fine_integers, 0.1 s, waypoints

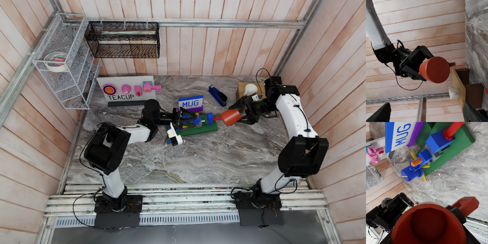R 319 -205 226, 16 73 -66, -49 -52 -70, 66. L 285 -22 225, -12 -99 1, 15 -2 -99, 80. Camera -180 50 950, 54 -3 -84, -3 -100 2
31916,-20546,22647,-21958,6747,786,6577,28508,-2175,22456,2988,21732,-22080,7961

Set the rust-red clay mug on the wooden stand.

36367,-28278,20945,-24299,5738,-2517,6036,28111,-2011,22892,3441,21693,-22069,7988
